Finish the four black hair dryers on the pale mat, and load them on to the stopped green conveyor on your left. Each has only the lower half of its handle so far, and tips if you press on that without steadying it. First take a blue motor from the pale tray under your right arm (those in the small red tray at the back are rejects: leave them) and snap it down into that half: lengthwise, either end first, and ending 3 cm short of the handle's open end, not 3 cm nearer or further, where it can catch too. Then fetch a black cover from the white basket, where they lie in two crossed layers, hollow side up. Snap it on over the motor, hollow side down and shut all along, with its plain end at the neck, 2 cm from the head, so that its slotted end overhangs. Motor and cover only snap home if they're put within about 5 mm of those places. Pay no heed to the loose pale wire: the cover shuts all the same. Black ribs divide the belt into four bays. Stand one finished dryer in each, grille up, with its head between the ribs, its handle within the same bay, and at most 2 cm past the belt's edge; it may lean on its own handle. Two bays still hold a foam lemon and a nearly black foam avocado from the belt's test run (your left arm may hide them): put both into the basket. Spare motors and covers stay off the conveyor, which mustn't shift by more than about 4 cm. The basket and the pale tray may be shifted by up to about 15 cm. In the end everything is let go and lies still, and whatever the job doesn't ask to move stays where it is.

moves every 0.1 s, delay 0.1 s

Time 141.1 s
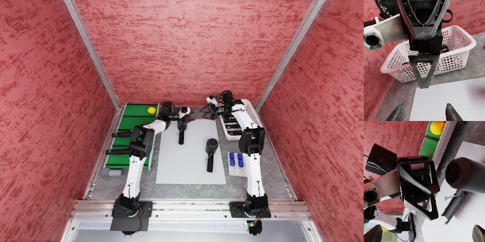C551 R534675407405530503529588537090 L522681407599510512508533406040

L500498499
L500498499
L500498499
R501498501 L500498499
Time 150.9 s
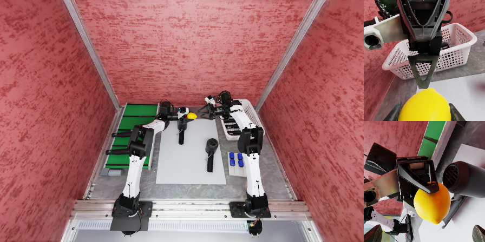C551 R532677408405530504529587538090 L519682408599510512508534406044

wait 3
R494499502
R487498503502501500500
R479502503
R471507501
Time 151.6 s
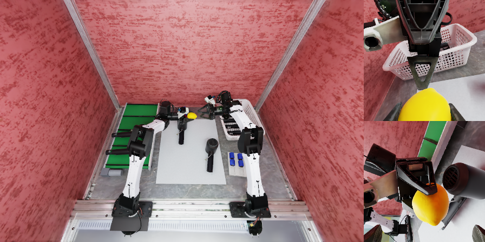C551 R532677409405530504529587539090 L519682408599510512508534406044

R466508502501501499500
R466511504
R471512506500502498500
R476513507500502498500
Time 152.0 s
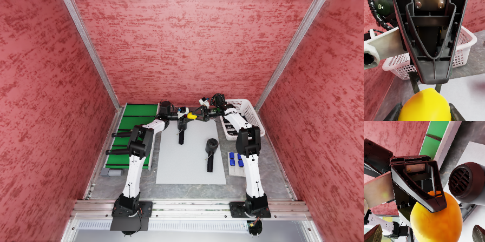C551 R521680406404529501527588539090 L519682408599510512508534406044

R485509507500503498485
R492511507499503498485
R496512507498503497491
R497510506499503497500
